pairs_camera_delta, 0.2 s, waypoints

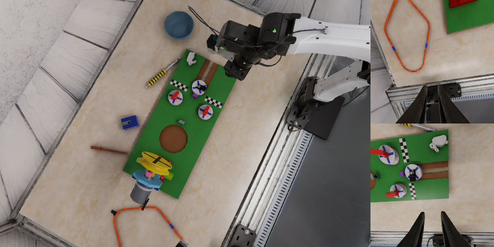R 150 -174 723, -18 9 98, 53 -83 17, 32. L 45 373 627, -22 2 98, 63 -76 16, 19. Camera 845, 0 -13 -99

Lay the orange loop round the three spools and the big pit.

R: position x=+33 y=-17 z=-15 rotation rx=+2.4 ry=-5.3 rz=+2.6 | L: position x=-18 y=+1 z=+30 rotation rx=-4.0 ry=+5.4 rz=+5.4 grip=+12
